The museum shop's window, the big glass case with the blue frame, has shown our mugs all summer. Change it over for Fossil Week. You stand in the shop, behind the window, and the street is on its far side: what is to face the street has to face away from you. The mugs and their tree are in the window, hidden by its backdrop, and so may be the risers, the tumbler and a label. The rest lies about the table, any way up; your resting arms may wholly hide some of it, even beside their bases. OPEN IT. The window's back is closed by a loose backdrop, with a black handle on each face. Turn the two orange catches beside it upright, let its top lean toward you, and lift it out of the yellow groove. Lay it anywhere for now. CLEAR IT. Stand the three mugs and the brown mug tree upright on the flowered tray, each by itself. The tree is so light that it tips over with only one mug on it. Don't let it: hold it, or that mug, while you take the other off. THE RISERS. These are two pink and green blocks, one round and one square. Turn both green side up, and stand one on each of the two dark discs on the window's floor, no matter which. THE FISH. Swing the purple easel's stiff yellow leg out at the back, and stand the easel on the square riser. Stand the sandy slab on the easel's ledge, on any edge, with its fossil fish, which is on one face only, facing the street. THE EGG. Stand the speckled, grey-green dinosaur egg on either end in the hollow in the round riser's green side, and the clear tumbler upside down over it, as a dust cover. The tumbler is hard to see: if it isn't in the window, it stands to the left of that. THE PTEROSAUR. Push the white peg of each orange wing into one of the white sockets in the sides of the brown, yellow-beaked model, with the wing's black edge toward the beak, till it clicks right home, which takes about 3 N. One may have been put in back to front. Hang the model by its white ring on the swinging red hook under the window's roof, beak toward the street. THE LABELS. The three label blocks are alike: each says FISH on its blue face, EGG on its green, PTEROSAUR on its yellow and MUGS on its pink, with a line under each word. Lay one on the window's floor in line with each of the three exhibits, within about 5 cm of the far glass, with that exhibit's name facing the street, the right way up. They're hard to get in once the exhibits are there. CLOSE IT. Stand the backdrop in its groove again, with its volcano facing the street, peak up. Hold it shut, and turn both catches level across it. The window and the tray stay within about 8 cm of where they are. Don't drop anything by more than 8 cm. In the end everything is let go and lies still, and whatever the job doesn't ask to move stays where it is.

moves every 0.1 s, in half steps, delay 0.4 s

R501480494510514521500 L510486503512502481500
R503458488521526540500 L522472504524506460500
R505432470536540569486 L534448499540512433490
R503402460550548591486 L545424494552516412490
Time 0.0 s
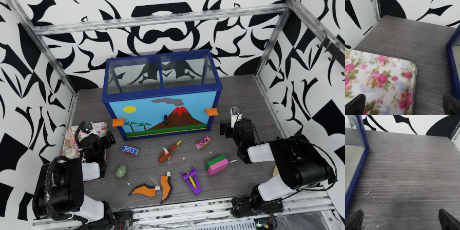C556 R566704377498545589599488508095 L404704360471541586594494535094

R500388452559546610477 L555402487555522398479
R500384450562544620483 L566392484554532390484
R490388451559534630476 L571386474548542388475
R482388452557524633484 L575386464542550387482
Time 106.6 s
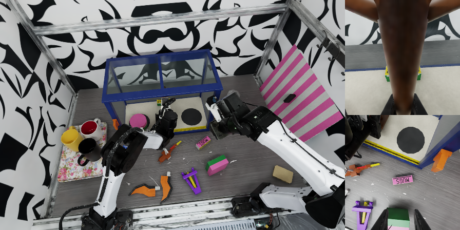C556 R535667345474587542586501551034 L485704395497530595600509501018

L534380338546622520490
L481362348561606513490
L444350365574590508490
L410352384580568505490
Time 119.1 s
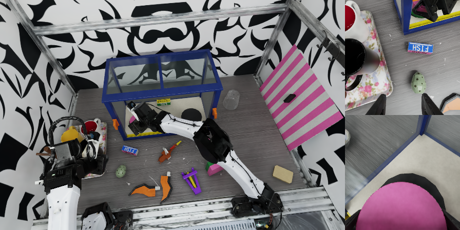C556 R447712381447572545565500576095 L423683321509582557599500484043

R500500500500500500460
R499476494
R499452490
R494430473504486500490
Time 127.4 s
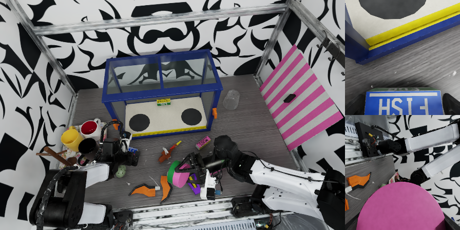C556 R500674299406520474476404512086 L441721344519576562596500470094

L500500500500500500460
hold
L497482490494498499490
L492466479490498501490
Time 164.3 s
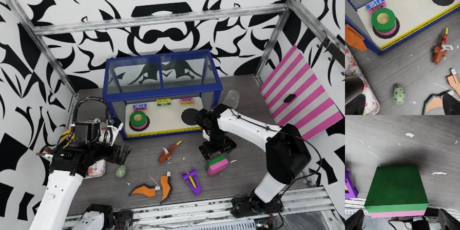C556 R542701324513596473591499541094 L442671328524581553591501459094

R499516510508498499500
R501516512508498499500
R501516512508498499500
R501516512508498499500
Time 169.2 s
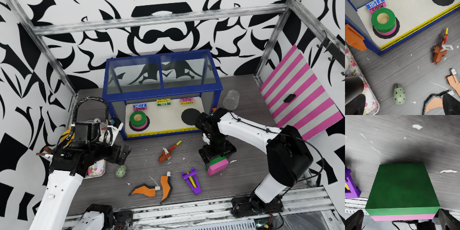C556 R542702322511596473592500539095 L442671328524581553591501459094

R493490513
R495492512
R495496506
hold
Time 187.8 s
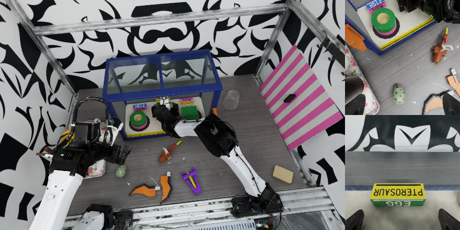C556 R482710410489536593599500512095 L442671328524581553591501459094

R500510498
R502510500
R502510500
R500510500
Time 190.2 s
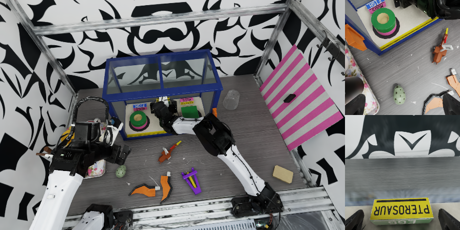C556 R480711416490535593599501510095 L442671328524581553591501459094

R501512512
R501510512
R501510508
R500506504
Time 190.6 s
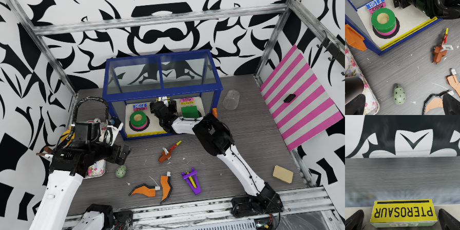C556 R479712416490535593599501511095 L442671328524581553591501459094

hold
R496498500
hold
hold
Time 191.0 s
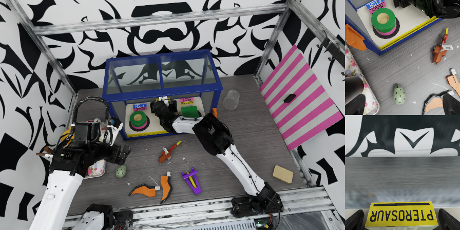C556 R480714418489536593599500512095 L442671328524581553591501459094

hold
R500500500502500500460
R500500500502500500460
R500500500502500500460
R500500500500500500460
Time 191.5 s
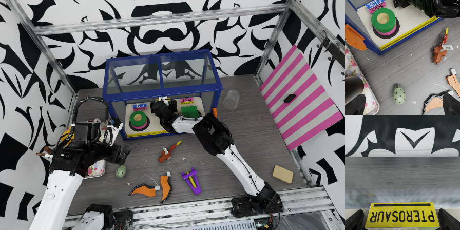C556 R480714418489536593599500512095 L442671328524581553591501459094

R500500500500500500460
R500498500500500500460
R499476490
R498452480
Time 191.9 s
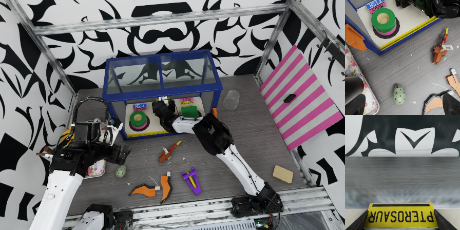C556 R480714418489536593599499512075 L442671328524581553591501459094

R501440468499496490490
R505430460498494480490
R501432440496482453490
R501440424494472429490
R508444408494462413490
R515448401492456403490
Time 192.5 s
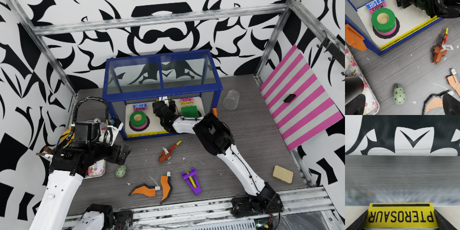C556 R481713415489538592599495514075 L442671328524581553591501459094

R531442398491452399490
R543436399489448397490
R565434397485442396490
R581436395479440396490
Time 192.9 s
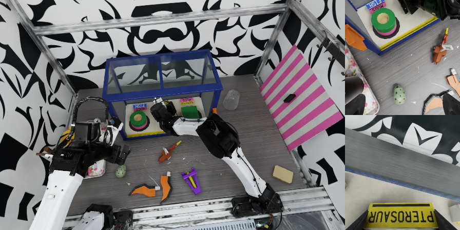C556 R480710403488547587586461532075 L442671328524581553591501459094

R607460383467440397490
R622484372457442398490
R643514358442448401490
R657534351432456404490
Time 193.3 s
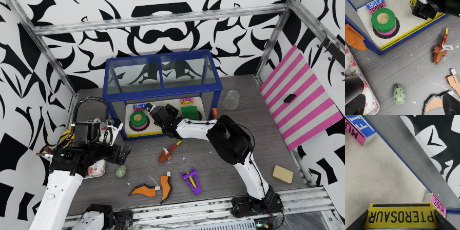C556 R487702388491559580546431555075 L442671328524581553591501459094

R670544348421468415490
R680546347412478424490
R673540360407498444490
R668534374405516458490
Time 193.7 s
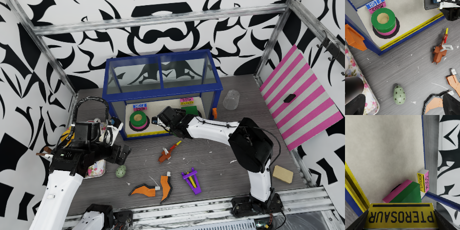C556 R504701372504576565498435576075 L442671328524581553591501459094

R631524401422524471490
R595522424437524481490
R555530443459514486490
R534534453473506490490
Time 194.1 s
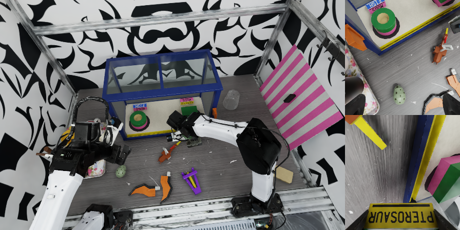C556 R526709355526592531481473594075 L442671328524581553591501459094

R524522458481502492490
R521512462485502493490
R521504468487502493490
R521500468487502493490
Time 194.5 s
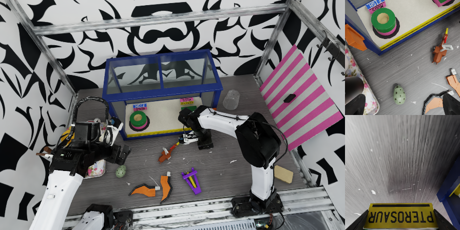C556 R536714351533594510489493599075 L442671328524581553591501459094

R523500468487502491490
R523500468487502491490
R525500470489502491490
R520498474491502493490
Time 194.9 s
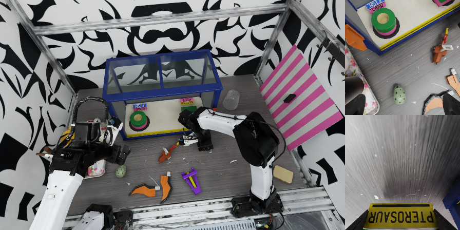C556 R536715350532594508489495599075 L442671328524581553591501459094

R514496483494502495490
R507494493
R502494498
R500494502
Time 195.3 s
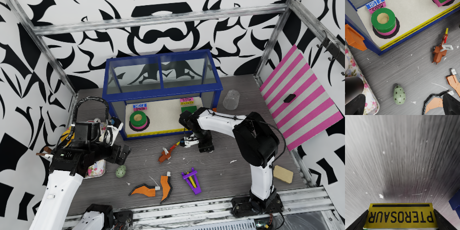C556 R538716347535594504490499599075 L442671328524581553591501459094

R498494502
R498494502
R498494504
R498496504
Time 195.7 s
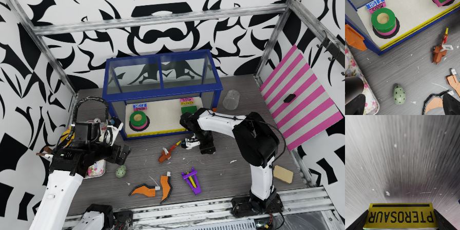C556 R539716346536593502490501600075 L442671328524581553591501459094

R498496504
R498496504
R498496502
R498496502
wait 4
R500508502
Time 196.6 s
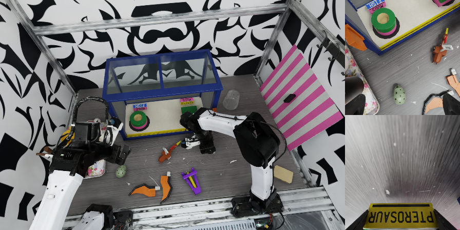C556 R539715346536593503491501600075 L442671328524581553591501459094

R500514502
R500526500498498500490
R498534500
R498536502
R498536502
R498532502
R500530500
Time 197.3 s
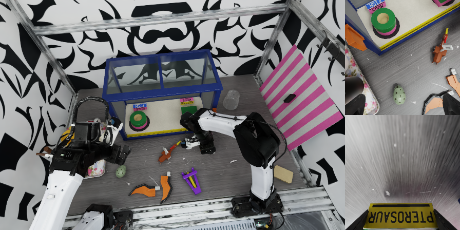C556 R539716346535594503491500600075 L442671328524581553591501459094

R500526498
R502524496494498497490
R502524496494498497490
R502524496494498497490
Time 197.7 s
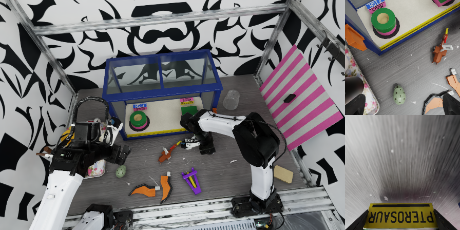C556 R538717346534594504491499600075 L442671328524581553591501459094

R502520496
R500512498
R500504500
hold
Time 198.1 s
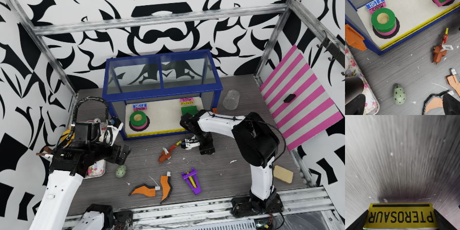C556 R538719346535594503490500600075 L442671328524581553591501459094

hold
R498502500500500500521
R498502502500500500521
R500502500500500500518
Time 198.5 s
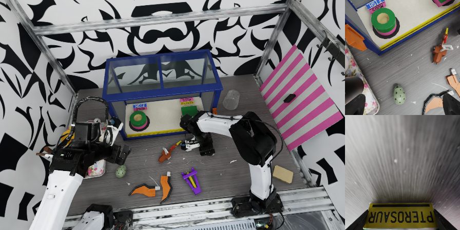C556 R538720346535594502489501599075 L442671328524581553591501459094

hold
hold
hold
R495472494498500498500
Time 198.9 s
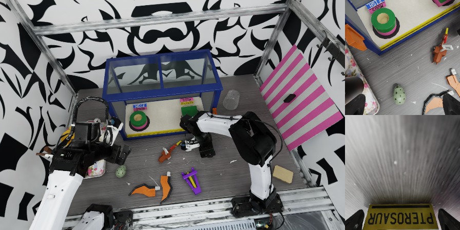C556 R538721346535594502489502599095 L442671328524581553591501459094

R489446487496500496500
R477418490
R465398491
R472380457495486508500
R483368422493468515500
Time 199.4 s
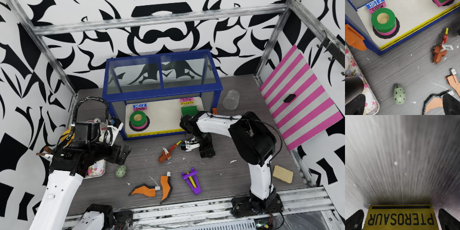C556 R538720346536593501489503599095 L442671328524581553591501459094

R510368384492448525500
R527376370493434536500
R553394378501430538500
R561404399506432543500
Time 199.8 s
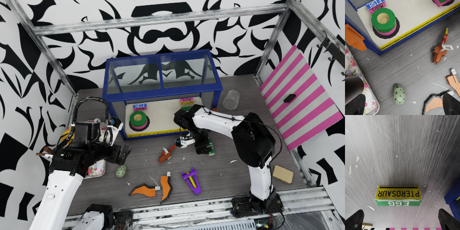C556 R531705343532595504483502598095 L442671328524581553591501459094

R568404434520442544500
R572400460530452545500
R571420486529468537500
R562440497524476528500
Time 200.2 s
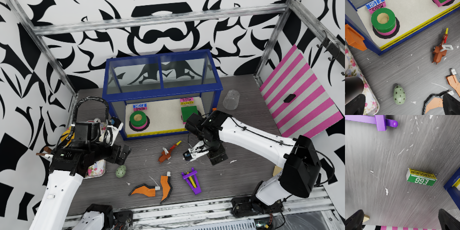C556 R538686325509599513453493588095 L442671328524581553591501459094

R537496509500482520500
R519536516483484517500
R498592522452488524500
R481622530433494536500
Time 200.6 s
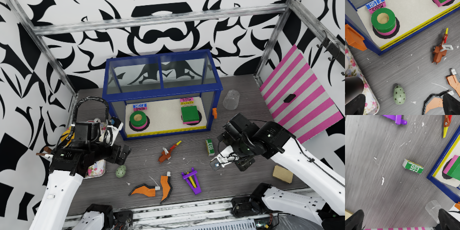C556 R552671321484594530446466577095 L442671328524581553591501459094

R468626543427506558500
R461610551431518574500
R465570581456534589500
R471540608474546594500
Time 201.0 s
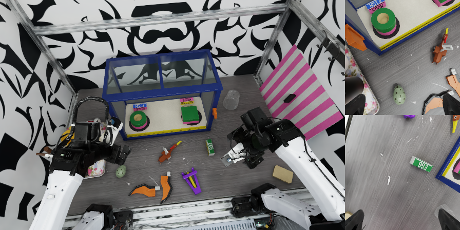C556 R557684324478597507449483584095 L442671328524581553591501459094

R479528625493550586500
R484522635505552577500
R463520597512536551500
R443520559511520531500
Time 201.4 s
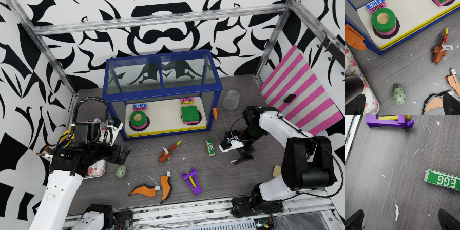C556 R556704332445580476469506595095 L442671328524581553591501459094

R436514523509508517500
R436516498501502510500
R460508501497504508500
R479498508499506506500
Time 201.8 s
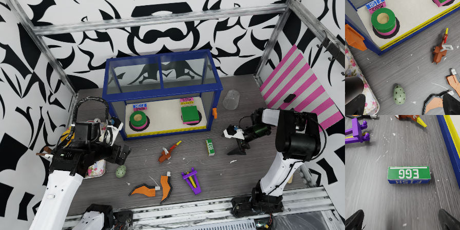C556 R554712347422562491488500599095 L442671328524581553591501459094

R491490513499506506500
R491490507497504506500
R492490503497504508500
R492490503497504508500
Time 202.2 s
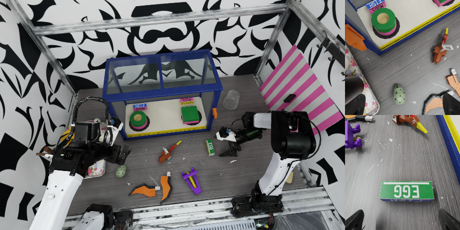C556 R547715346421561490487499599095 L442671328524581553591501459094

R494490501497502506500
R496494500
R496496500
hold
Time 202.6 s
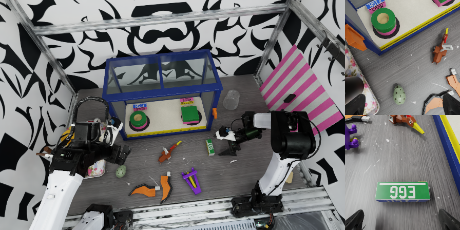C556 R547715346420560491488499599095 L442671328524581553591501459094

hold
hold
hold
hold
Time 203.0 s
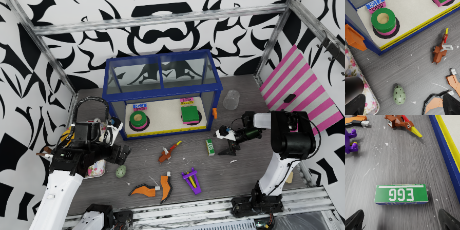C556 R546714347419558492489499599095 L442671328524581553591501459094

R496502500
R492506499
R486514501
R480520502
R476524502
R474526498
R476526498
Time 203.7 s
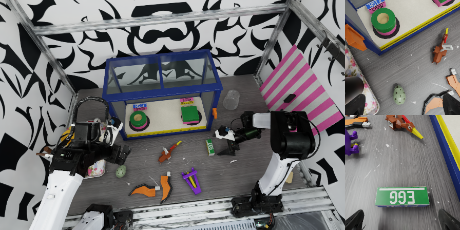C556 R545714346419558490488500599095 L442671328524581553591501459094

R480526500
R484520503
R488516503
R494512503
